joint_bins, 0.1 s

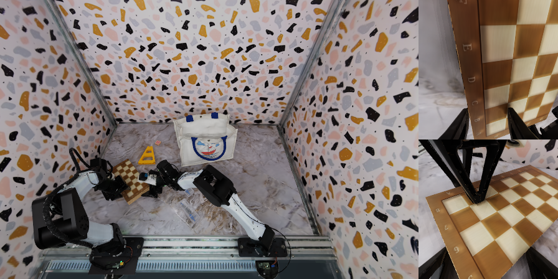R joints 55 143 93 19 -34 -25, 273 255 17, -5 90 -43, 99 10 11, 88. L joints 20 81 41 -43 15 -24, 234 340 39, 21 -21 -96, 65 -70 30, 45. Camera -148 -63 884, 65 -1 -76, 0 -100 2

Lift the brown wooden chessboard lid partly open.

128 128 128 128 128 128 247 126 129 134 122 127 124 125
